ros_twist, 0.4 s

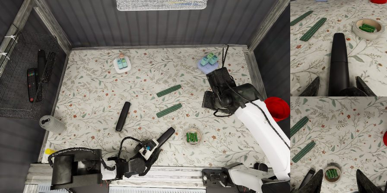R 283 -243 191, 33 -9 -94, -26 -97 0, 55. L 131 6 24, 63 -64 -44, -72 -69 -3, 57. Camera -1 -3 868, 42 7 -90, 2 -100 -6

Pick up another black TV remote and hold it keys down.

right_twist: {linear: {x: 0.000, y: 0.000, z: 0.000}, angular: {x: 0.00, y: 0.00, z: 0.00}}
right_gripper: {position: 0.056}
left_twist: {linear: {x: 0.008, y: -0.011, z: -0.020}, angular: {x: 0.00, y: -0.01, z: -0.01}}
left_gripper: {position: 0.058}
